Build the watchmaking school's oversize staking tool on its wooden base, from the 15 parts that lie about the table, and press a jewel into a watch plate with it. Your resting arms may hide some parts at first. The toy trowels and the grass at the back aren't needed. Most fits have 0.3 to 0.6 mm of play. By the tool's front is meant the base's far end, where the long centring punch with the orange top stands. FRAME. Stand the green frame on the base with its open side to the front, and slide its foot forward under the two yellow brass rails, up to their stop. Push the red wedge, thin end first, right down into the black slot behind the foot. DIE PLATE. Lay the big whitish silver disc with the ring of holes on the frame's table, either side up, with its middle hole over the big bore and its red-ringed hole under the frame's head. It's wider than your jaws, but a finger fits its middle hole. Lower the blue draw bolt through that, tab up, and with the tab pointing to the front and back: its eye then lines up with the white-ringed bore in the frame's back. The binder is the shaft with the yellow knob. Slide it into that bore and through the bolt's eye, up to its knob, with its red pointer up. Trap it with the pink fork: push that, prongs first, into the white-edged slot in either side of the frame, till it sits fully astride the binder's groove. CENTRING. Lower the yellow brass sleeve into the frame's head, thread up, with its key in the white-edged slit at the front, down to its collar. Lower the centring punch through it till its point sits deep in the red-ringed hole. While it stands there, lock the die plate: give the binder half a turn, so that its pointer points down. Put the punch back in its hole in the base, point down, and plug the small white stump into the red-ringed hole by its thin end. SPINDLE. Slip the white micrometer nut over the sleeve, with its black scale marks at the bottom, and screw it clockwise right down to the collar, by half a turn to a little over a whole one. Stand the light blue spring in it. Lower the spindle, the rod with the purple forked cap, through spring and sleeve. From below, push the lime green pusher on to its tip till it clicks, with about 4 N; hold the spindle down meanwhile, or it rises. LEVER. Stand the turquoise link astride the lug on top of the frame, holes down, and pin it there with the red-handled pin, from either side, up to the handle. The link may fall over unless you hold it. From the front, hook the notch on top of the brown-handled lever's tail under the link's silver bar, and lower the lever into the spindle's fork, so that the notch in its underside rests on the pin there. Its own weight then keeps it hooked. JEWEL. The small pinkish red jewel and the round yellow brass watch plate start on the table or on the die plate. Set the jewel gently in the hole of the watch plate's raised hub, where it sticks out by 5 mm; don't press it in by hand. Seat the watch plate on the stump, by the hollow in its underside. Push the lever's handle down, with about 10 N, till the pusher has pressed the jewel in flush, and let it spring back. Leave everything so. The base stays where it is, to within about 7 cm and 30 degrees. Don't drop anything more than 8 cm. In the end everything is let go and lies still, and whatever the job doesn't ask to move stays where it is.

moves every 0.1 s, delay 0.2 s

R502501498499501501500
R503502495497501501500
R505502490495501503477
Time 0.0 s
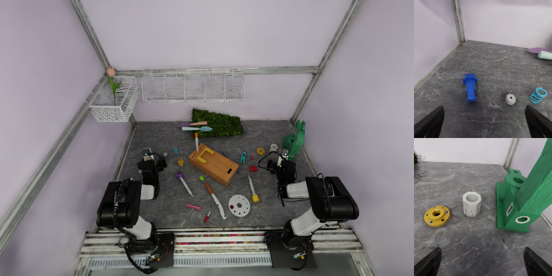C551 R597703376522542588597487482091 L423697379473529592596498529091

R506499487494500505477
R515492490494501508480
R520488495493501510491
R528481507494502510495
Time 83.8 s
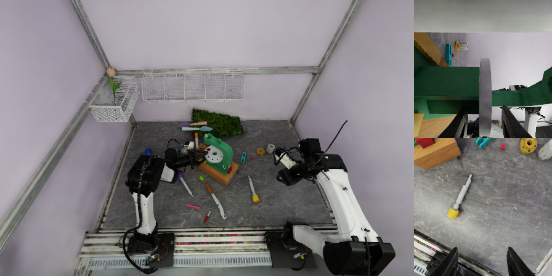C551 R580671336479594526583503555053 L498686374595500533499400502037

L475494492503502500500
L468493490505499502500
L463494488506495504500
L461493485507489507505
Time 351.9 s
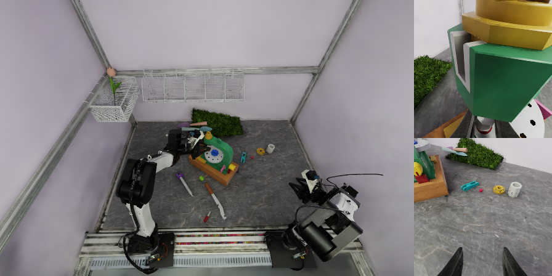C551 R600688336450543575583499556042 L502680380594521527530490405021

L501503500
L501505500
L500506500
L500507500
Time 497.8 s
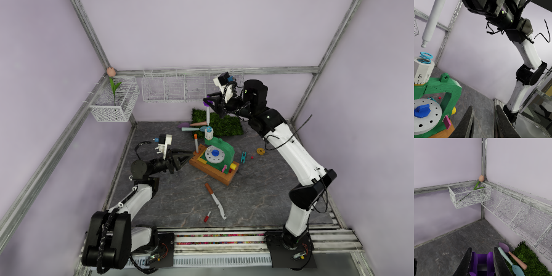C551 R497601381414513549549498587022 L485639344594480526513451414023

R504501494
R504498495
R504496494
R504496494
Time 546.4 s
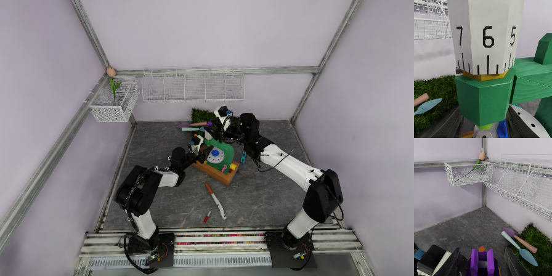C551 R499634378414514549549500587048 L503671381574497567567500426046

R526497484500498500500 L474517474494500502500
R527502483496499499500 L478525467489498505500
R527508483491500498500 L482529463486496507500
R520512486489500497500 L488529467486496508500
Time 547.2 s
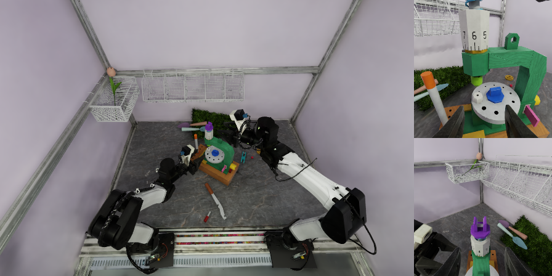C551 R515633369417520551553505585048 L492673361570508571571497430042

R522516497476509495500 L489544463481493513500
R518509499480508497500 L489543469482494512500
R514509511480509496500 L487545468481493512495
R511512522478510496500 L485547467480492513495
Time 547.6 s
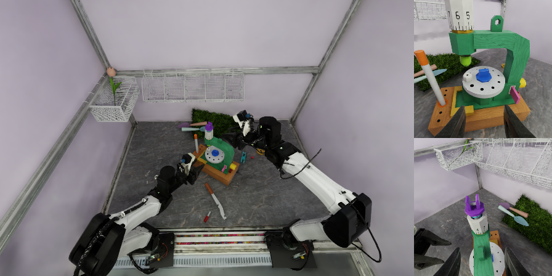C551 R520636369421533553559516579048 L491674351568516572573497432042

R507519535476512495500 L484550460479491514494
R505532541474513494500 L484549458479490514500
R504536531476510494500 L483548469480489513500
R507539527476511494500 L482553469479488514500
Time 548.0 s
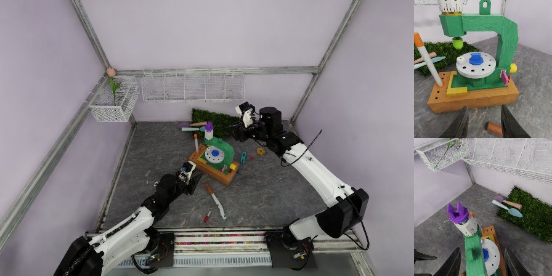C551 R521637380429545554568526568048 L491678339563527573576496435034

R510538524476512494500 L482554465479487515500
R508528518481510495500 L484547473482489513500
R509534517480511494500 L485543472484488513500
R511538516478511494500 L485542472484486513500
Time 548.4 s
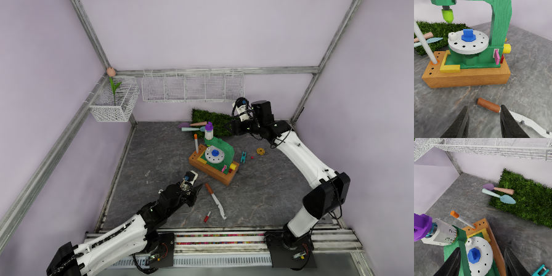C551 R522643388436556553575532558048 L491684329559540570578494437034

R510533515481510495500 L489536474486489511500
R512537514480511495500 L490533476487488511500
R512539511479511494500 L491530477487486510500
R511534511481510494500 L495528474488489509500
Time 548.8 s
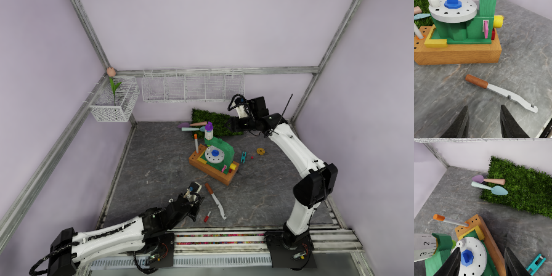C551 R525650393444566549581535546048 L491692320552553568582493443034

R512537509481511494500 L495530474487490510500
R515540505480511493500 L494532475487489511500
R515540504480512493500 L497532474488491511500
R519545502479513492500 L499532473489492512500
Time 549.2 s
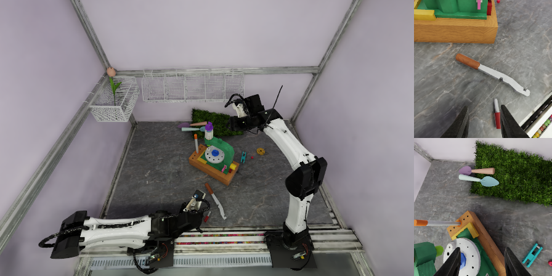C551 R527657398452576544587536533048 L495701308545566560584492446034

R522551499478515491500 L497531475490492512500
R526555493477516490500 L496522483493493510500
R528556490477516489500 L494516490496494508500
R522545490481513491500 L490512497498495507500
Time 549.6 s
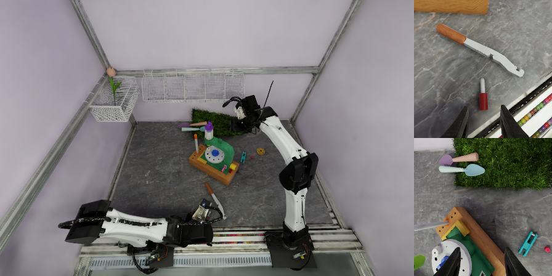C551 R532668399463585537593533517048 L499708300538575554585494448034

R523546488481513491500 L488511499499497507500
R524550485479513491500 L487510501500498507500
R521547486481512492500 L487509501500498508500
R523553483479512491500 L487509501500498508500
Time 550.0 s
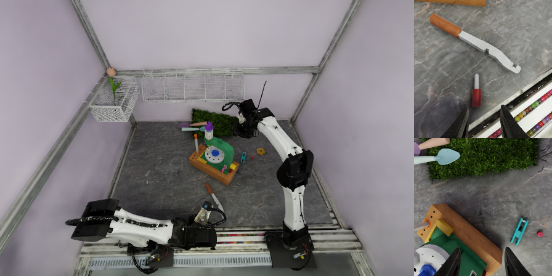C551 R536675398472591531596528505048 L499709299538576553586493450034

R525556480477513490500 L487509501500498508500
R522550481479511491500 L488508501500498506500
R522550481479512490500 L492505501501499504500
R521547481480511491500 L495503501
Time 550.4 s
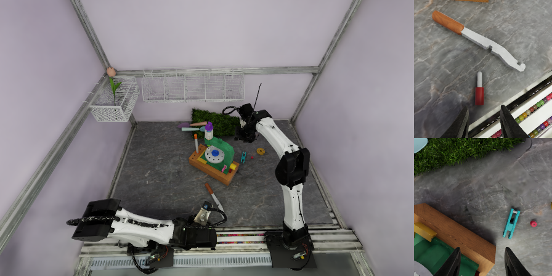C551 R541686397480596521597522492048 L497710299534578553587496451034

R520544481481510491500 L497502501
R518538482483509492500 L498501501
R517534483484508493500 L498501501
R515531483485507494500
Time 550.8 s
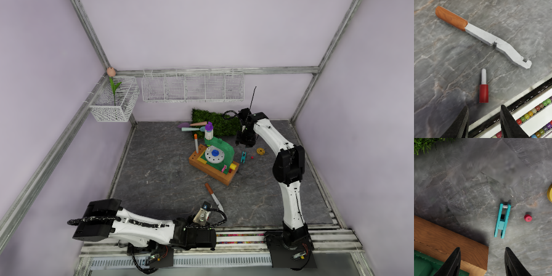C551 R545695395487598512597515482048 L497711299532578553587498451034

R514530484486506494500
R513528485487505494500
R512527485487505495500
R511526485487505495500
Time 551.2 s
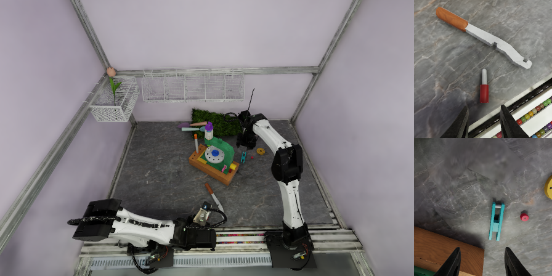C551 R547698395490599508597512479048 L496711300532578554587498451034

R511526486487504495500
R511526486488504495500
R510522487489504496500
R509517488490503496500
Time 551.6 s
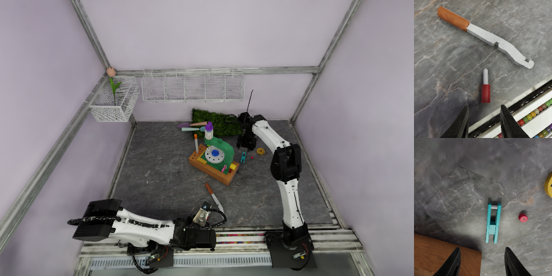C551 R548702394492600504597509477048 L496711300531578554587499451034

R508516488491503496500
R508516488491503496500
R507516488491503497500
R507516488491503497500
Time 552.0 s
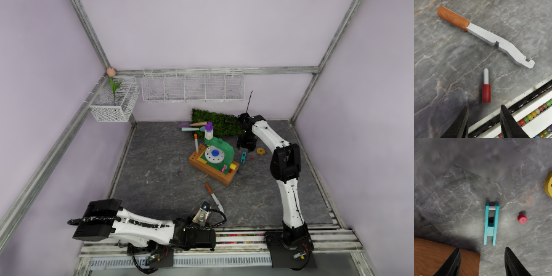C551 R549703394492600504597509476048 L496711300531578554587499451034

R506514489492502497500
R505508492494502498500
R503501496497501499500
R501497499
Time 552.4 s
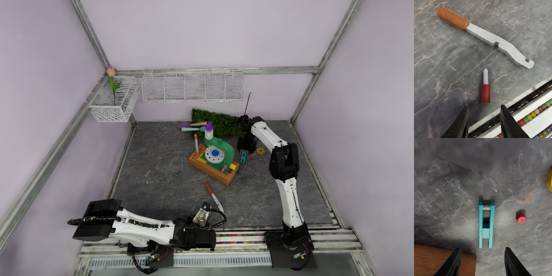C551 R550707391495600496596504473048 L496711300532578554587499451034

R500497501
R499498501
R499499501
R499499501
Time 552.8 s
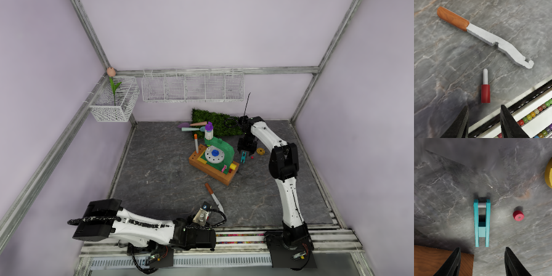C551 R551707391495600496596504473048 L496711300532578554587499451034

R499499501
R499499501
R499499501
R499499501
R499499501
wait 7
R499503504502500501500
R498506506503500501500
R497514505
R497519502501499500500
R498521499
R499520497
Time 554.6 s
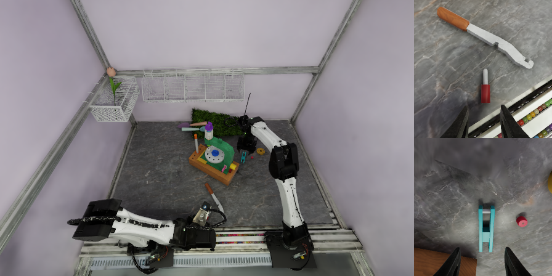C551 R550709393494600499596506473048 L496711300532578554587498451034

R500519496
R501519494497499499500
R501516495
R501514495
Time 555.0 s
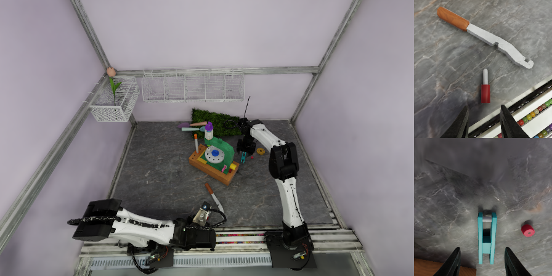C551 R550712393494600499596506473048 L496711300532578554587498451034

R502516492496499499500
R502517490495499498500
R502515490495499498500
R502515491495499499500
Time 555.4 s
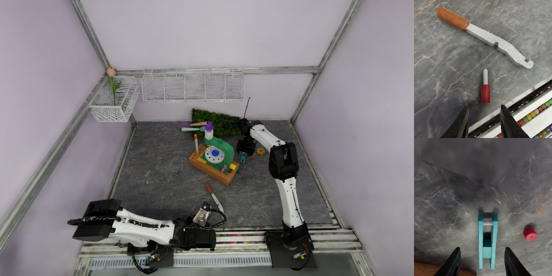C551 R550713394494600500596506473048 L496711300532578554587498451034

R502514491496499499500
R502514491496499499500
R502514491496499499500
R501511493496499499500
R501509494497499499500
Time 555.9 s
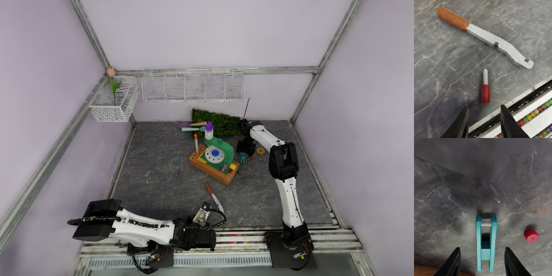C551 R550715393494600499596505473048 L496711300532578554587498451034

R500507496
R500504496
R500502498
hold
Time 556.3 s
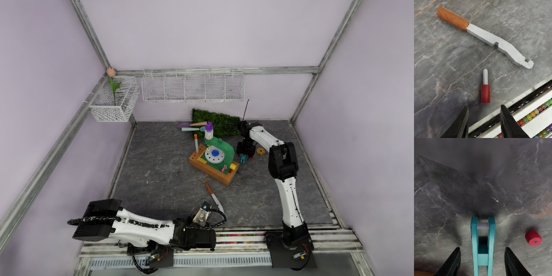C551 R551717392495600496596504473048 L496711300532578554587498451034

hold
hold
R499500500500500500494
R499500500500500500494
R499500500500500500488
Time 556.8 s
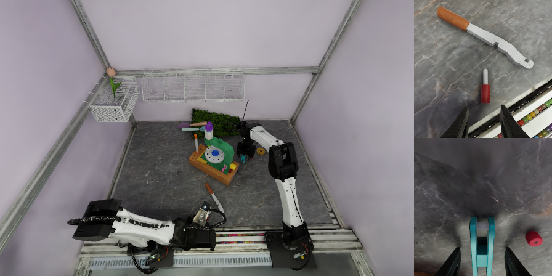C551 R551717391495600496596504473044 L496711300532578554587498451034

R500500500500500500488
R500500500500501500488
R500500500500501500488
R500500500500501500488
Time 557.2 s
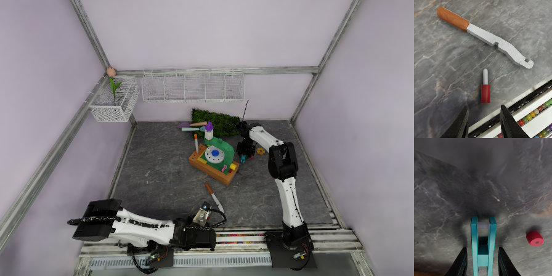C551 R550717391495600496596504474027 L496711300532578554587498451034

R500500500500500500488
R500500500500500500489
R500500500500500500494
R500500500500501500494
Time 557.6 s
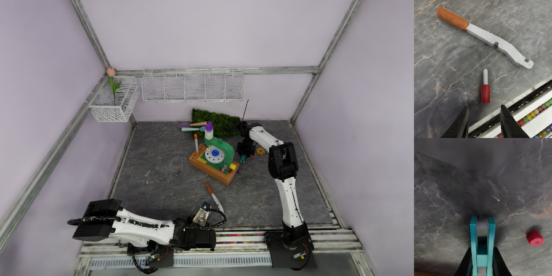C551 R550717391495600496596504474020 L496711300532578554587498451034

R500500500500501500494
R500500500500500500504
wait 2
L506502502499500498500
L511505504499499496500
L513511507499499496500
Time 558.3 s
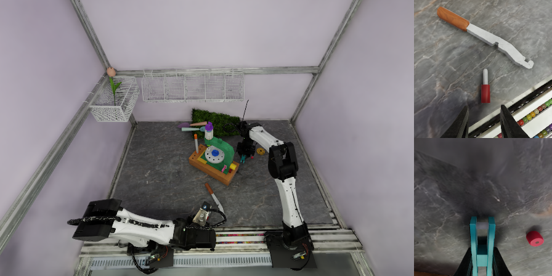C551 R550717391495600496596504474021 L496711300532578554587498451034

L512517508
L509517507
L509514505
L508511504500501499500
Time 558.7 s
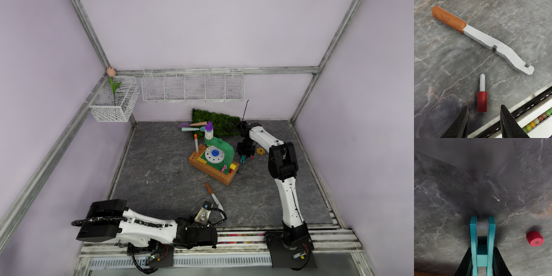C551 R550717391495600496596504474021 L499715302533577555588496453034

L506511503
L504510503
L501509503499500502500
L498509503
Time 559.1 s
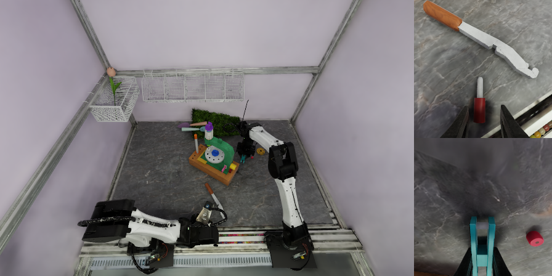C551 R550717391495600496596504474021 L500717303534576555588496452034

L496510503499500504500
L497509502499500503500
L498508501499500503500
L499506500
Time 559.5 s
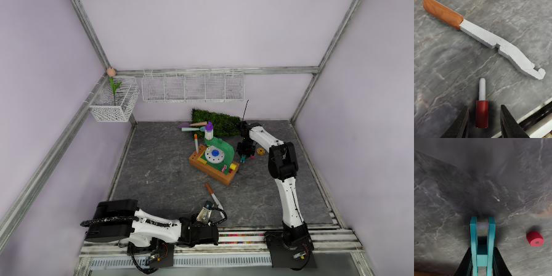C551 R550717391495600496596504474021 L499719303532577555588498453034

L499505501
L499504501
L499504501
L499504500
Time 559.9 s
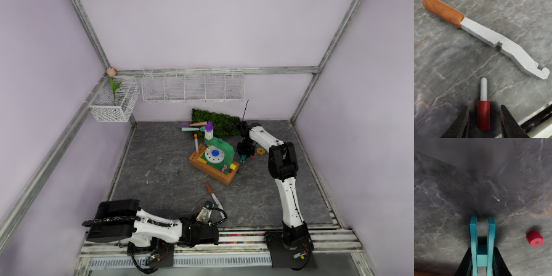C551 R550717391495600496596504474021 L499720304531577555588498453034

L500503499
hold
hold
hold
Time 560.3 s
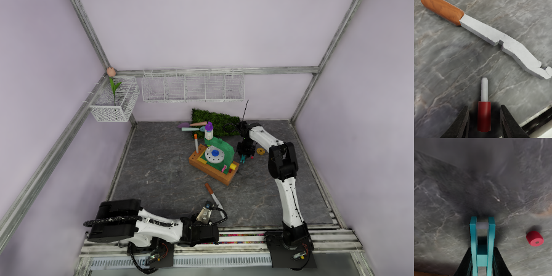C551 R550717391495600496596504474021 L499721304531578555588499453034

hold
L500500500500500500495
L500500500500500500495
L500500500500500500490
L500500501500500500490
L500500501500500500490
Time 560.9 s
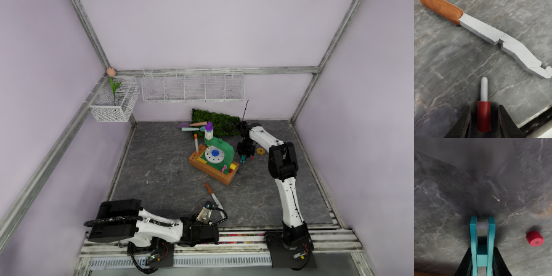C551 R550717391495600496596504474021 L499721303531578554588498453026

L500500500500500500490
L500500500500500500491
L500500500500500500493
L500500500500500500493
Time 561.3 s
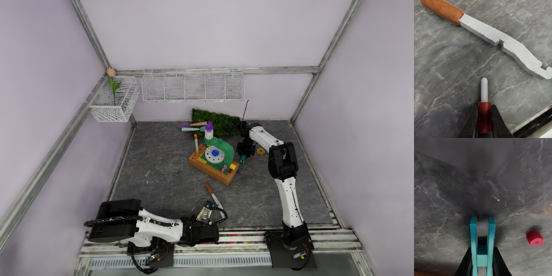C551 R550717391495600496596504474021 L499721304531578555588498453013

L500500500500500500495
L500500500500500500505
hold
hold
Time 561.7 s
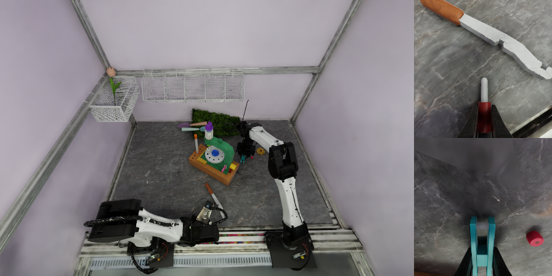C551 R550717391495600496596504474021 L499721304531578554588498453013

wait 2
R501493497498500500500 L496495498499501502500
R502486493497500499500 L492491497499502505500
R500469495500498501500 L496479500497504501500
R497453499505496503500 L504466503494504496500
R494435501512493505500 L513456513492504486500
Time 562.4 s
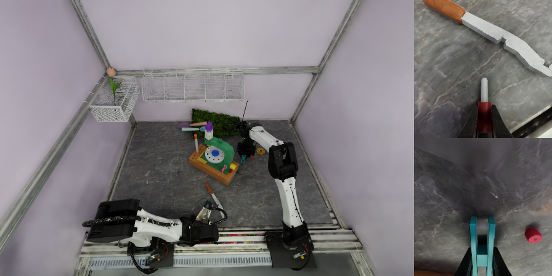C551 R551716390496600494596502474021 L497720303529580553587501451013

R493418502517490507500 L517454519490505481500
R494427502516491507500 L512469512493506486500
R495429498515491507500 L512470511492507485500
R495434494514490506500 L514466513491507481500
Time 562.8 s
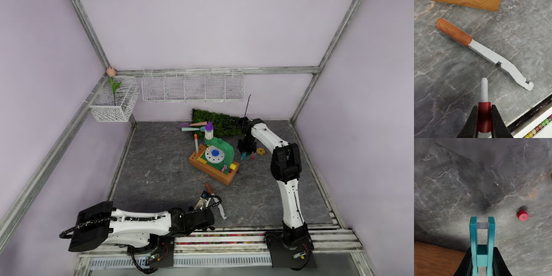C551 R549700390492600504598509481021 L498708311540578548587483455013

R494430492515489507500 L514456523490505475500
R493420492518488508500 L518448524491505472500
R491415493520488509500 L522444524491507471500
R490415494521487510500 L523442524492507470500
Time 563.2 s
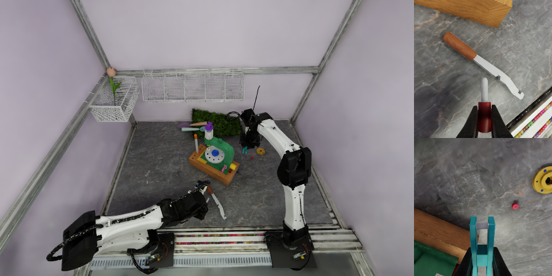C551 R548684389487598515598515491021 L498701318552575540584464459013

R487416494523487510500 L521441525493507470500
R486418493524486511500 L520442525493507470500
R484418492526486511500 L518442526493506471500
R482417493528486512500 L517440527494506470500
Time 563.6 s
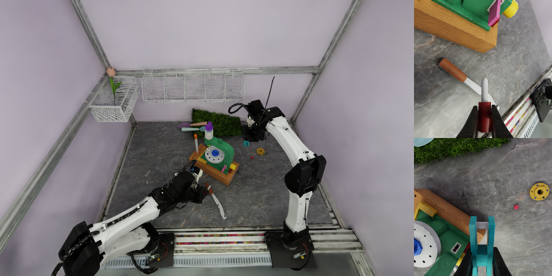C551 R545663385476592530597523506021 L500687329570563534571438468013

R480418493530486512500 L517438527494505470500
R479419492530485513500 L515437528494505470500
R479423491530485513500 L514437528494505470500
R480428489530484513500 L512437528494505471500
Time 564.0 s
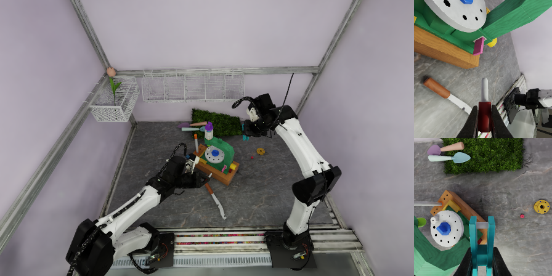C551 R541646382465583544594528522021 L501677339581550530557422475013

R481434489530484512500 L512438527495505472500
R481435489531483513500 L511438526495505473500
R484438490532483513500 L509444523497504476500
R487441491533484514500 L507450520498503479500
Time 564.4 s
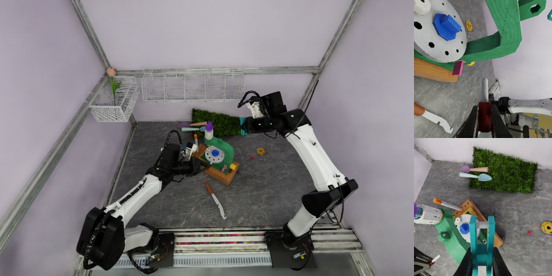C551 R536632377450567555586529542021 L503664350591530527535407485013

R489447491534484514500 L505461514500502485500
R490450492535484514500 L504470510501502490500
R490454493536485514500 L503474506503502493500
R489456495536486514500 L503477504504502495500
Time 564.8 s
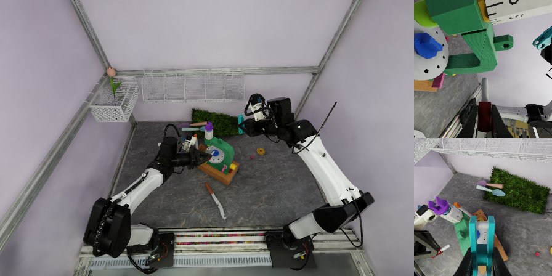C551 R533629373438553558577528558021 L503659355594522527525404491013

R483459495536486513500 L503478502504502495500
R478460495536487513500 L503479502504502496500
R474463495536487513500 L503480502505502496500
R472464493535487513500 L503480502505502496500
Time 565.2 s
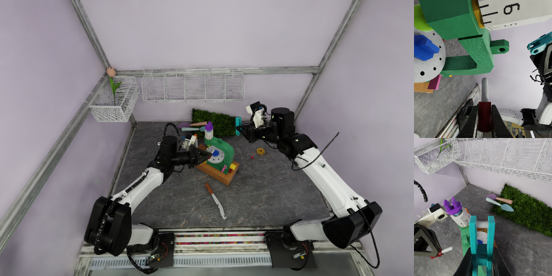C551 R529632372427533559567520572021 L503658355594520527523403491013

R470465493534488513500 L502483501504502497500
R471464493533489513500 L501490500503502498500
R479464494528492511500 L500496500
R484471496523493510500
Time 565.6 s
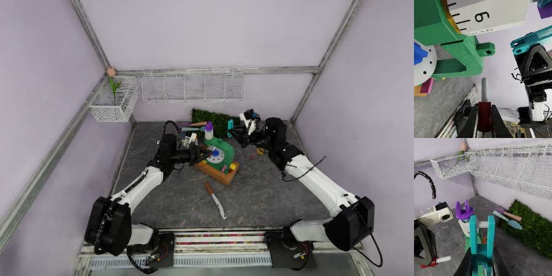C551 R520634371418516555557510582021 L504653356595516526520403487013

R488474497520494508500
R488478496517494507500
R489481495515495506500
R493482494512496505500
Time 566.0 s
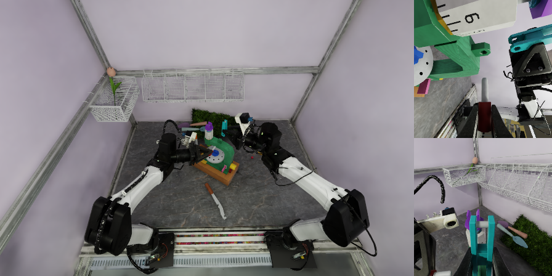C551 R516635371415508553553504585021 L504653356595516526520403487013

R496483494511497505500
R498483495509497504500
R498486496508497503500
R497488496507497503500
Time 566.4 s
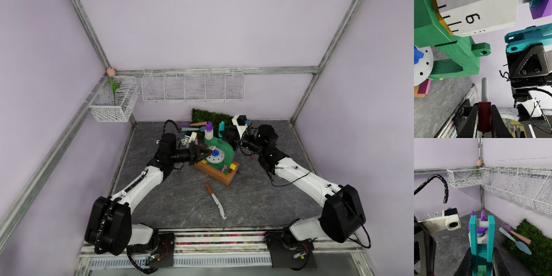C551 R514636371414505551551502586021 L504653356595516526520403487013

R498487495507498503500
R499485495507498503500
R500482495507498503500
R501480496507499503500
